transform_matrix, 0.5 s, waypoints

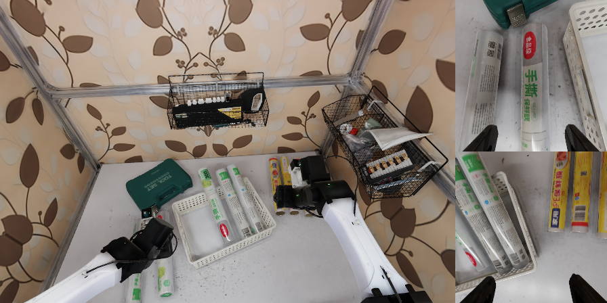R 348 -261 215, 49 21 -85, -1 -97 -25, 74. L 279 173 119, 56 8 -83, 15 -99 0, 66. Camera -55 -57 869, 70 -3 -72, -7 -100 -2
right matrix: 0.874 -0.009 0.486 0.348 -0.127 -0.969 0.211 -0.261 0.469 -0.246 -0.848 0.215; gripper: 0.074
left matrix: 0.816 0.149 0.558 0.279 0.124 -0.989 0.083 0.173 0.565 0.001 -0.825 0.119; gripper: 0.066

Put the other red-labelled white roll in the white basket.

right matrix: 0.874 -0.010 0.487 0.348 -0.128 -0.969 0.210 -0.261 0.470 -0.246 -0.848 0.215; gripper: 0.075
left matrix: 0.892 0.146 0.428 0.292 0.192 -0.979 -0.066 0.170 0.410 0.141 -0.901 0.038
